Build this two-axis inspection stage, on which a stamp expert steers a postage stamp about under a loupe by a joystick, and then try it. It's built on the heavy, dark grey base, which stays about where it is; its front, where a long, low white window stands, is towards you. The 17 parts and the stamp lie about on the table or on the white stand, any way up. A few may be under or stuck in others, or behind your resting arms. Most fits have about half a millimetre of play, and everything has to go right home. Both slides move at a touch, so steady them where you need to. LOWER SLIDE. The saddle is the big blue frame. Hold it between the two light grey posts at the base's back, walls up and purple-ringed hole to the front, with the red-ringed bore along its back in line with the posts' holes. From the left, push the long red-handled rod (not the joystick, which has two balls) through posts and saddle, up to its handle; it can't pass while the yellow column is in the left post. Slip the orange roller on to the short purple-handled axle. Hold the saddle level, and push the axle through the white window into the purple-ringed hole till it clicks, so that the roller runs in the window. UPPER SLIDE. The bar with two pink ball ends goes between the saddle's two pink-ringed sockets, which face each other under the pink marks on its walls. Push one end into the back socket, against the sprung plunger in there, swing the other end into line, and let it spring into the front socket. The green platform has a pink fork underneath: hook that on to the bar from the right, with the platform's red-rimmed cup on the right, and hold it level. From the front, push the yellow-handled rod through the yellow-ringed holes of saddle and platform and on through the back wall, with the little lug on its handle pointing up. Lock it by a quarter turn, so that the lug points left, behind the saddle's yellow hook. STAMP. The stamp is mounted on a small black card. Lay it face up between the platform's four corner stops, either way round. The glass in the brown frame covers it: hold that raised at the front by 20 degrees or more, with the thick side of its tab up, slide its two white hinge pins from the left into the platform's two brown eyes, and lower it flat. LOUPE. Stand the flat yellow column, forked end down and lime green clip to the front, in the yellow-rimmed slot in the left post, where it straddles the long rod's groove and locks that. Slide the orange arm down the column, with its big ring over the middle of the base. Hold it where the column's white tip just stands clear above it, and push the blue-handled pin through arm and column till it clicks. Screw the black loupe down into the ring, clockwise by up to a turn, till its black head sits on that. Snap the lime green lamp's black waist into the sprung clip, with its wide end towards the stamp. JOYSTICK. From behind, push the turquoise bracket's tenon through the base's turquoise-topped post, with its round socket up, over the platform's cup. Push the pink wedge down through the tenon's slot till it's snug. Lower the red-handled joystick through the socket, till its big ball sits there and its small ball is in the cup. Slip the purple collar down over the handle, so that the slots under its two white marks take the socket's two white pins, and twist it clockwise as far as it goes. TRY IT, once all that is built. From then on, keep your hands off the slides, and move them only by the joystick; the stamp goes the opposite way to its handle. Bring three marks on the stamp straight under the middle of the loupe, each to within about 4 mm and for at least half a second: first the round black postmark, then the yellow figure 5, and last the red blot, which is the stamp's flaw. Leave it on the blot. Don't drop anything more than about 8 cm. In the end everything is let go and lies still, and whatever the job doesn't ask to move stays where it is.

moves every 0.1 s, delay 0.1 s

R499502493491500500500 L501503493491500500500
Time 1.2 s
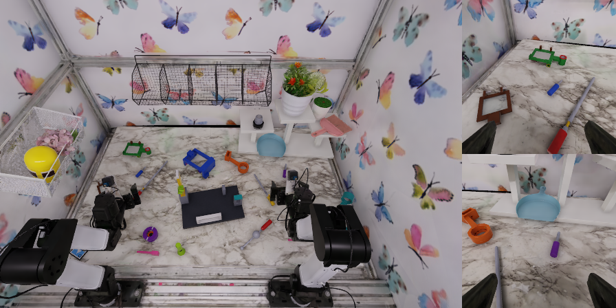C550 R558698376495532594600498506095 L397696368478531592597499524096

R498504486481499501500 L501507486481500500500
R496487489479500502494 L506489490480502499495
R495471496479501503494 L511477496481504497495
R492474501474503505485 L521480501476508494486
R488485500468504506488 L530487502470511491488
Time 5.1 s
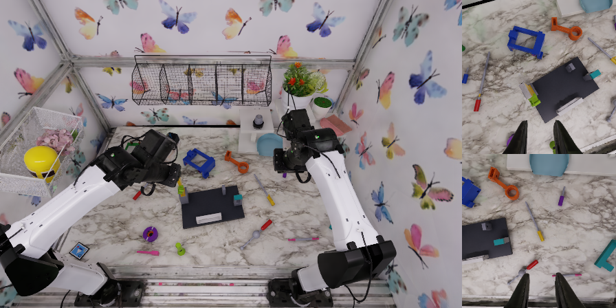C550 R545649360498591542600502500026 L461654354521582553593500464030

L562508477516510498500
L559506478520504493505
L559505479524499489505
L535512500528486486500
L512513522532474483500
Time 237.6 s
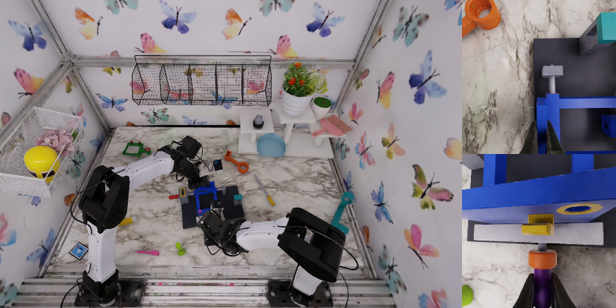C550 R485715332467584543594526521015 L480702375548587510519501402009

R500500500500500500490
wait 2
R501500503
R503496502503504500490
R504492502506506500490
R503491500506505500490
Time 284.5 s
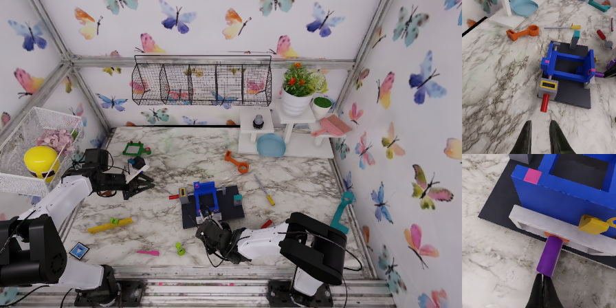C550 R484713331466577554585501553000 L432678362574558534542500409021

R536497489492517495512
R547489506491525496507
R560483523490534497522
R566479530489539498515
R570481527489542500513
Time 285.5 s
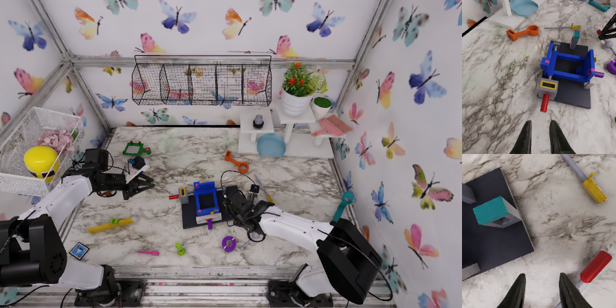C550 R519704342504588547598507480034 L432678362574558534542500409021

R566492485488544503500
R564491480489544503500
R560490474489544504500
R558490470490544504500
R553493466491544505500
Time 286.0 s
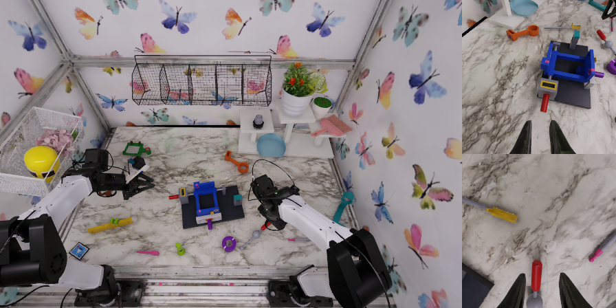C550 R547700341522593528566507425034 L432678362574558534542500409021

R548498463491544505500
R543504464493543505500
R539509466495541505500
R530518470494528503500
R522526472493516502500
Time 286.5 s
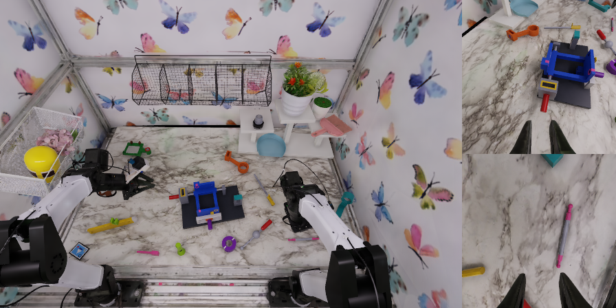C550 R565699333526596510516506401034 L432678362574558534542500409021

R510521479494507501500
R504513486496503501500
R501507491497501501500
R501506490496501501500
R502506489496501501500
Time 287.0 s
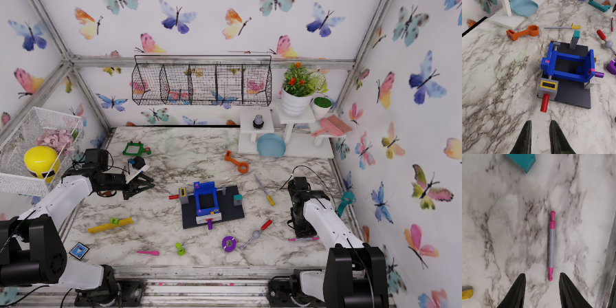C550 R569704329526596506506504400034 L432678362574558534542500409021

R502506488495501500500
R502505489495501500500
R501503492496500500500
R500502494
R500501495
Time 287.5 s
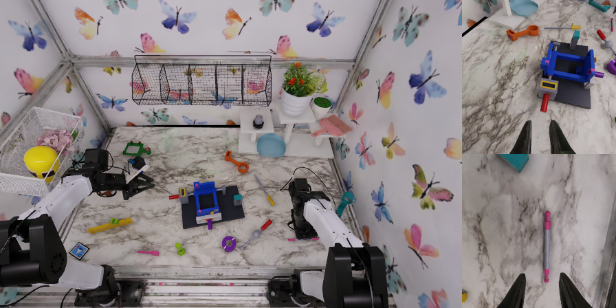C550 R569705328526597503505502400034 L432678362574558534542500409021

R500501497
hold
hold
hold
hold
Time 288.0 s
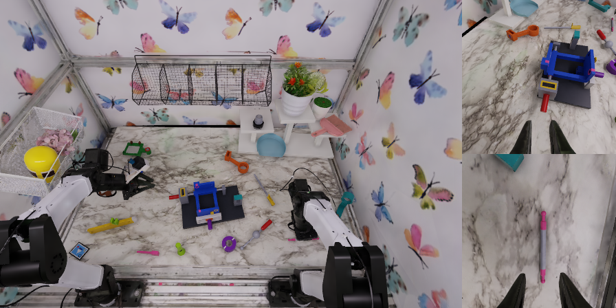C550 R569705327526597502505500400034 L432678362574558534542500409021

R503510508504498500500
R507520515508497500500
R506518516507497500500
R505516509504498500500
R503512504502499500500
R503513496499501500500
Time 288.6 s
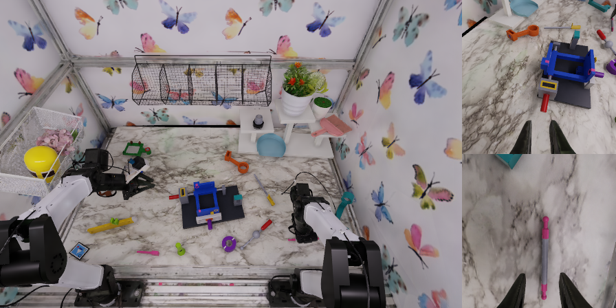C550 R571711327526597503506501400034 L432678362574558534542500409021

R503512503501500500500
R503509512505500500500
R504507517508500500500
R503504515507499499500
R502503510504499500500
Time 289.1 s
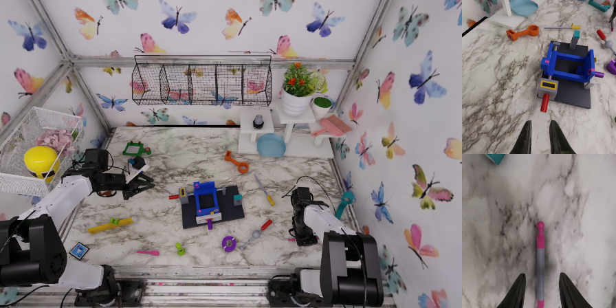C550 R572716326525597502505501400034 L432678362574558534542500409021

R501504505
R501505501500499500500
R501506499
R501505500499499500500
R501503501
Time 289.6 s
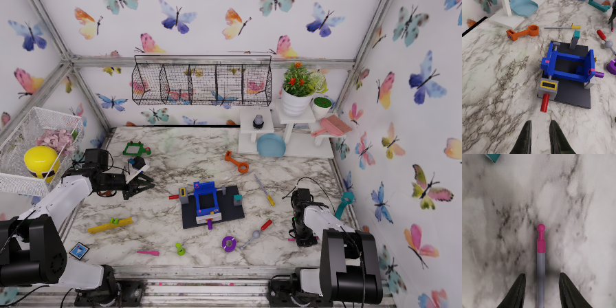C550 R573718325525597501505500400034 L432678362574558534542500409021

R501501503
R501500504
R501500505
R501499505
R501500504
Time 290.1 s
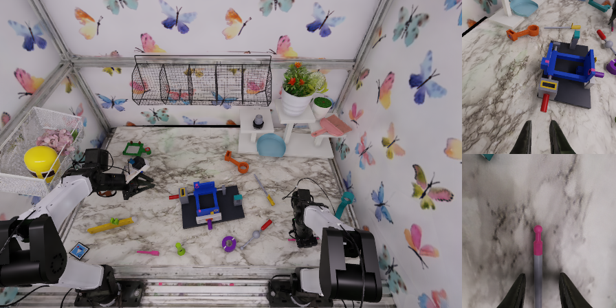C550 R573719325525597500505499400034 L432678362574558534542500409021

R500500503
R500500502
hold
hold
hold
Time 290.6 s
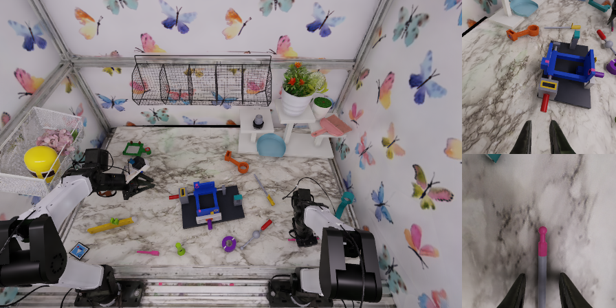C550 R573719326525597502506501400034 L432678362574558534542500409021

R500500500500500500465
R500500500500500500465
R500500500500500500486
R500500499500500500494
R500500499500500500494
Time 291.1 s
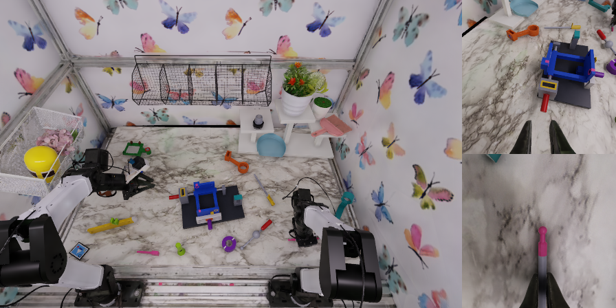C550 R573719326525597502506501400007 L432678362574558534542500409021

R500500500500500500494
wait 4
R498490492496499500494
R497481485492499501494
R489471494493492504494
R481463511498487508494
R467459532502477512494
R456459543504471514494
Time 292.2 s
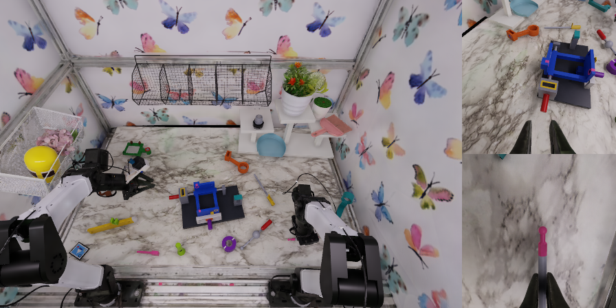C550 R570712326521598499513496401007 L432678362574558534542500409021

R445461551506467514494
R440465553507465514494
R434472547506464515494
R431476541506464515494
R425480535506464515494
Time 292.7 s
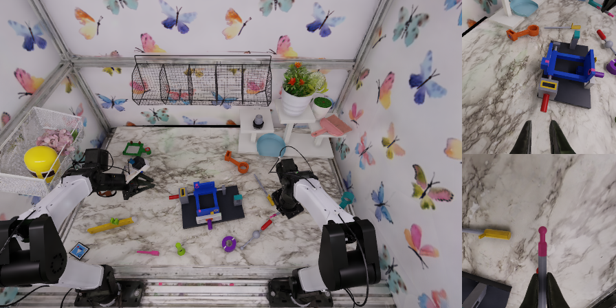C550 R552699346504599513548509413007 L432678362574558534542500409021

R422482531506463515494
R418483527507464515494
R417482524507464515494
R415482518508464515494
R414482514508465516494
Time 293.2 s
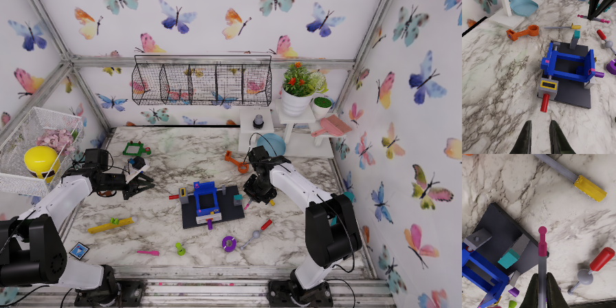C550 R521695357480597512582523447007 L432678362574558534542500409021

R415483507508466516494
R417484502507467516494
R419483499508468516494
R420482497509470517494
R425487498510474516494
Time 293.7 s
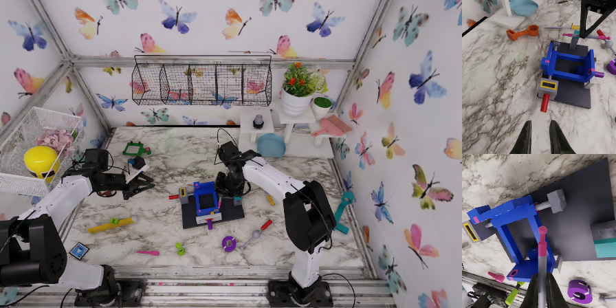C550 R491692358461592505591539486007 L432678362574558534542500409021

R428492499510478515494
R453505499506486510494
R475516498502493505494
R489511500500497503494
R493506501500499503494
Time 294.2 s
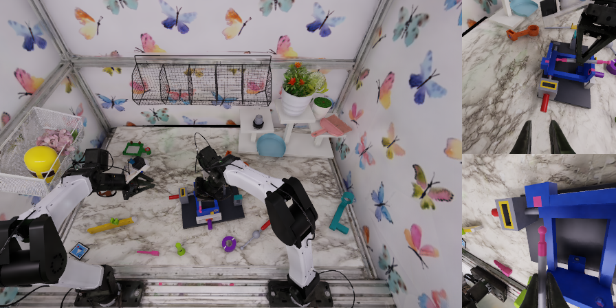C550 R473695355453588500588547507007 L432678362574558534542500409021

R491500503501499504494
R491498502502499504494
R492498502501499504494
R492497502501499504494
R494497502501499503494
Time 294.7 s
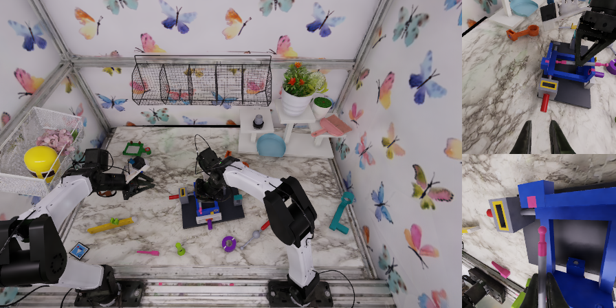C550 R473697355453588500588547507007 L432678362574558534542500409021

R495498501
R497499501
R498500501
hold
hold
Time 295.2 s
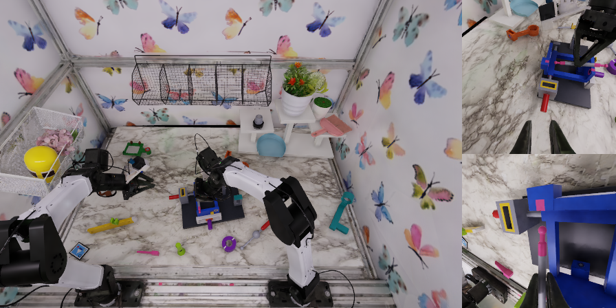C550 R472696355451587501587549507007 L432678362574558534542500409021

hold
R500498501
R500498501
R499500503
R499502505
R499503508
R499504508
R499503509
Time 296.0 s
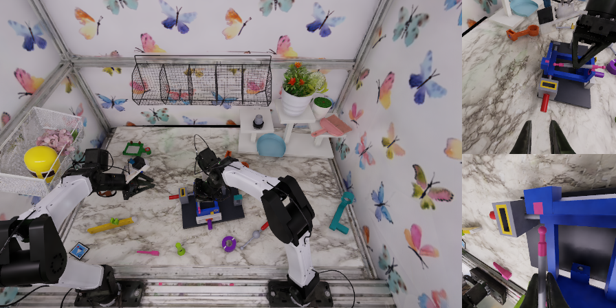C550 R471698356451587500587549508007 L432678362574558534542500409021

R499501509
R499499507
R499498505
R500497504
R500497504
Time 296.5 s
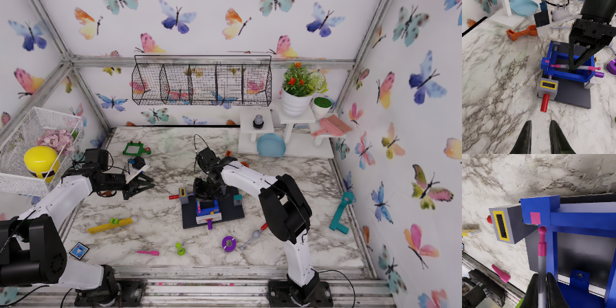C550 R471699357451587500587548508007 L432678362574558534542500409021

R500497504
R500498503
R501499502
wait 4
R500500500499500500494
R500501500
hold
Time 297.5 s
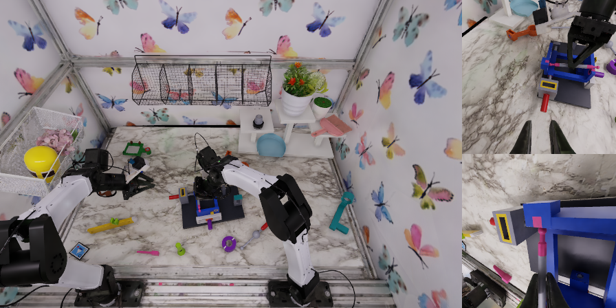C550 R471698358451587500587549508007 L432678362574558534542500409021

R501502499
R501502499
R501501498
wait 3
R501501499499501499494
R501502498
R501501499
hold
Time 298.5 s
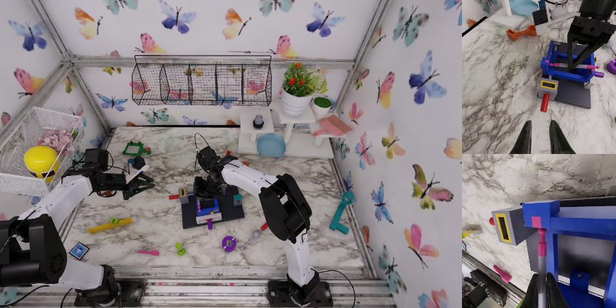C550 R471699358451587500587549508007 L432678362574558534542500409021

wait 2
R500501501
R500501502
R500501503
R499500504
R499499507
R498498509502501500494
R498499511503501501494
R498499512504501501494
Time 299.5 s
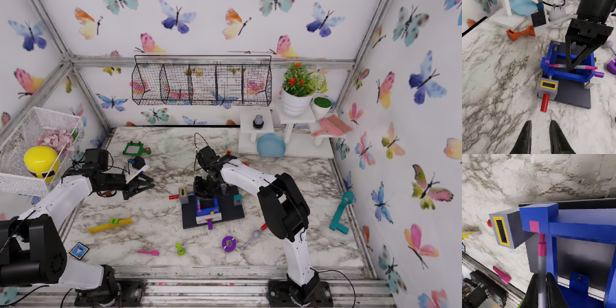C550 R471699359451587499587549507007 L432678362574558534542500409021

R498499514504501501494
R497499517505501501494
R497500516505501501494
R497500516506501501494
R497500516506501502494
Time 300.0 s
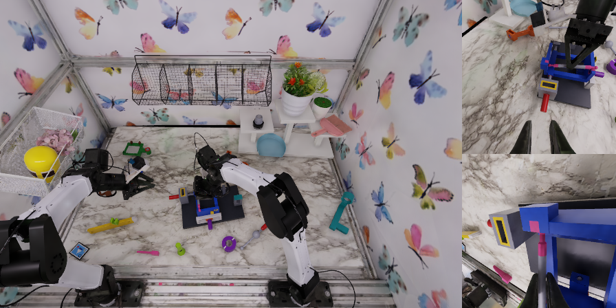C550 R471699359452588498587548506007 L432678362574558534542500409021

R497500516506501502494
R497500516506501502494
R497500516506501502494
R497500515506501501494
R497499515506501501494
R497499510505500501494
R497499505505500501494
R498499501504500501494
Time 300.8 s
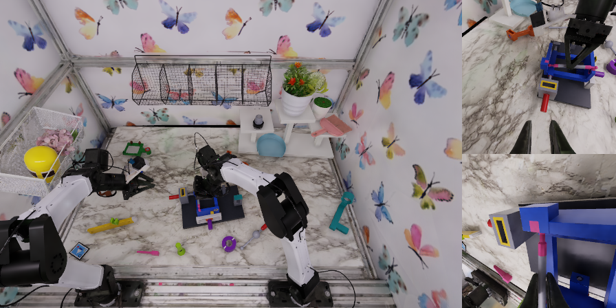C550 R471699359451587497587549506007 L432678362574558534542500409021

R499499498503500500494
R499499498503500500494
R500497495
R501495493
R501494492
R502488489
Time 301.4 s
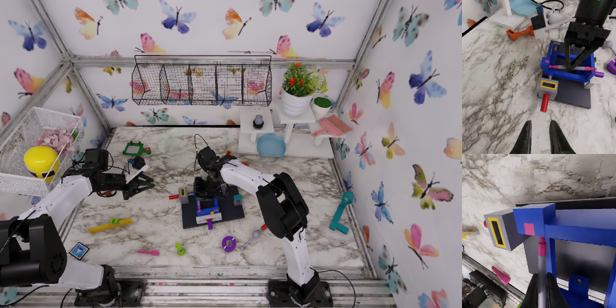C550 R471701359452587498587548506007 L432678362574558534542500409021

R503486486
R503486486
R503487487
R502488487
R502488487
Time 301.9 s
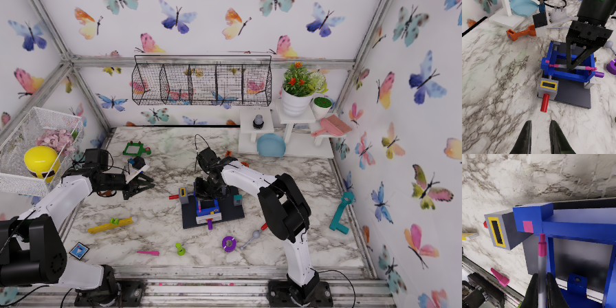C550 R472701359452588501587548507007 L432678362574558534542500409021

R502488487
R502488487
R501488489
R500492492
R502498495
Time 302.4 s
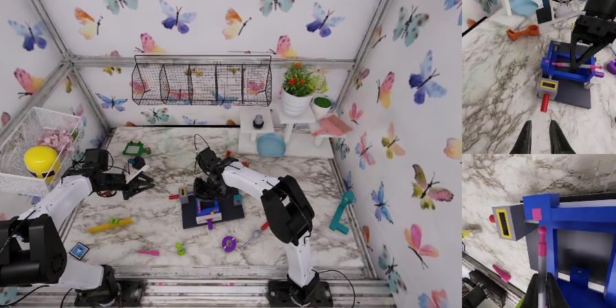C550 R472697357451587502587549508007 L432678362574558534542500409021

R502502497
R502503498
R501502499
hold
hold
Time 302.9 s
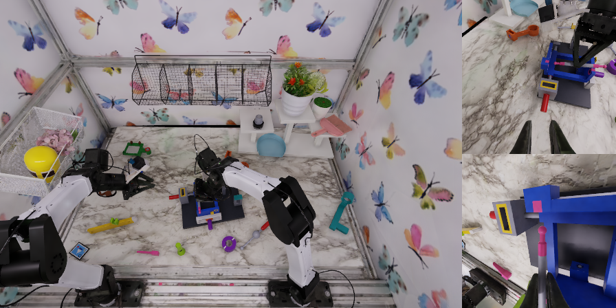C550 R472697356452588501587548507007 L432678362574558534542500409021

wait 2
R499502503
R499503506
R498505508499500500494
R497506510
R496506511
R497507510
R498507508
R499506506
R498505506
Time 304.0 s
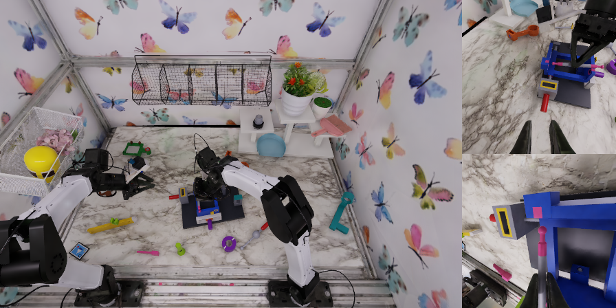C550 R472697357452588501588548507007 L432678362574558534542500409021

R498505506
R498506506
R499505505
R499503503
hold
R499498501
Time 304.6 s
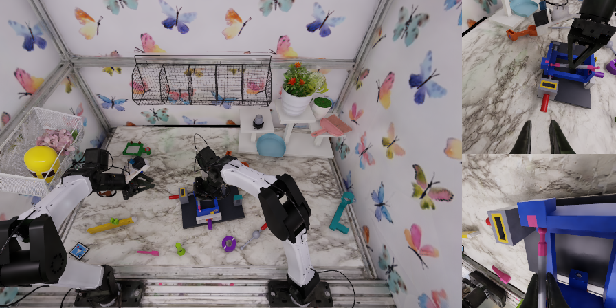C550 R472699358452588500588548506007 L432678362574558534542500409021

hold
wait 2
R500500501
R500500502
R500500503
R500501504
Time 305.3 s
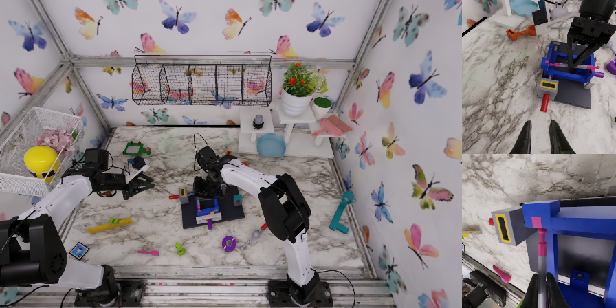C550 R471698359452588500587548507007 L432678362574558534542500409021

R500502505
R499502506501499500494
R499502508
R498502508502499500494
R498501509503500500494
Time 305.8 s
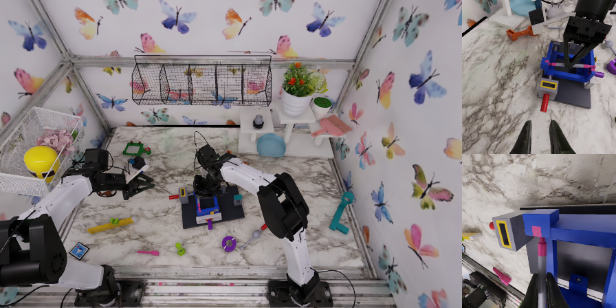C550 R471699360452588500587548508007 L432678362574558534542500409021

R498501512504500501494
R497502511504501501494
R497501511504501501494
R498501510504501501494
R498501510504501501494
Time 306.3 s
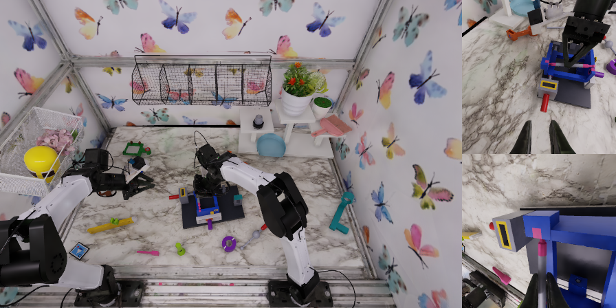C550 R471699361452588499587548509007 L432678362574558534542500409021

R498501510504501501494
R498501510504501501494
R497501510504501501494
R498501508503501500494
R498501507
R498500505
R498500504
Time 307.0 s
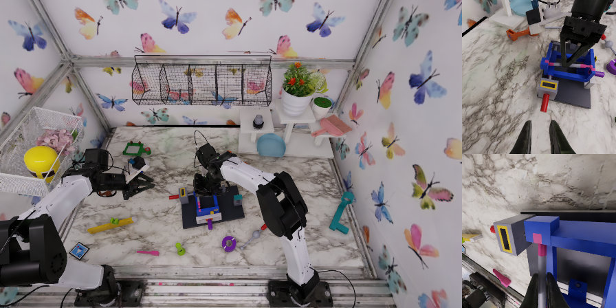C550 R471699362451587500587548509007 L432678362574558534542500409021

R499500503
R499500502
R499500502
hold
R499502500505500501494
R498504499510500502494
R498505499513500503494
R499506499515500502494
R499504500512501501494
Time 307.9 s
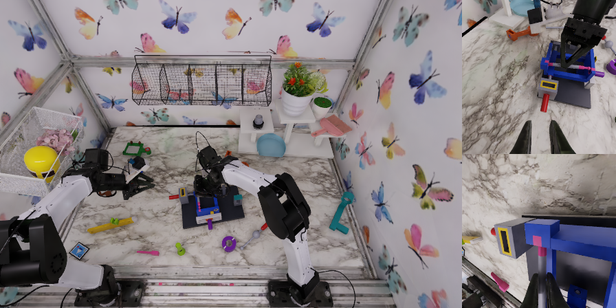C550 R470700362449586507586550512007 L432678362574558534542500409021

R500503500508500500494
R500501500505500500494
R500500500503500500494
R500500500503500500494
R500501500504500500494
R499501499505500500494
R499501499505500500494
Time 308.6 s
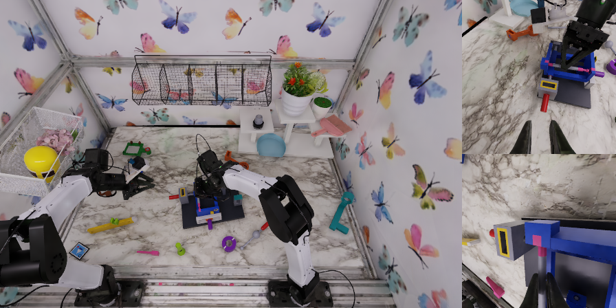C550 R470701362449585512586550515007 L432678362574558534542500409021

R500501500505500500494
R501500498504500500494
R502500495503500500494
R502499492503500500494
R503499490
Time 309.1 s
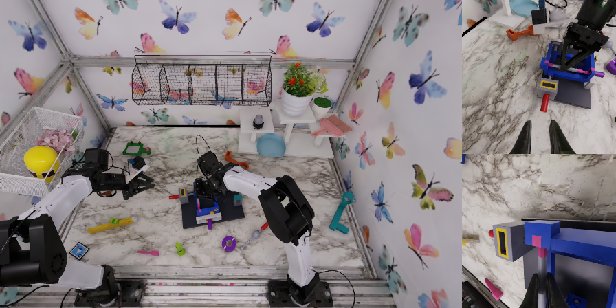C550 R470702362448584513585550517007 L432678362574558534542500409021

R503498490
R503498490
R503498490
R503497490
R503497490
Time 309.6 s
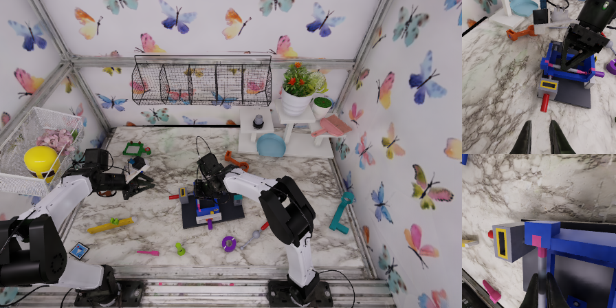C550 R470702362448584516585549518007 L432678362574558534542500409021

R503497490
R503497490
R503497490
R503497490
R503497490
R503497491
R503497493
R503497493
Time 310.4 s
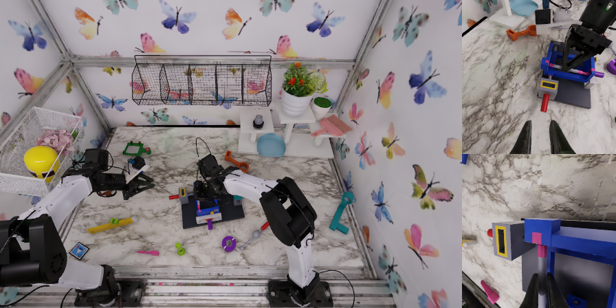C550 R470702362449584517585549519007 L432678362574558534542500409021

R502497494
R502498495
R501498494
R501498495
R501498495
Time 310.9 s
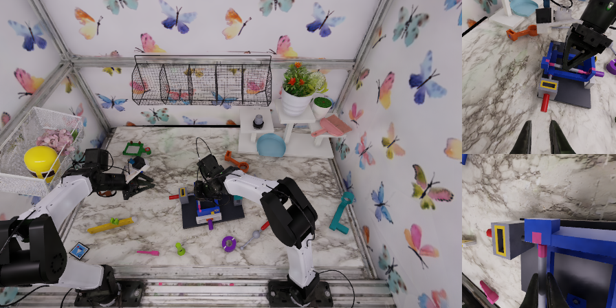C550 R471702362449584518586548518007 L432678362574558534542500409021

R501498495
R501497498496499500494
R501496502494499500494
R501495505492498499494
R499494506491497499494
R497495504493497501494
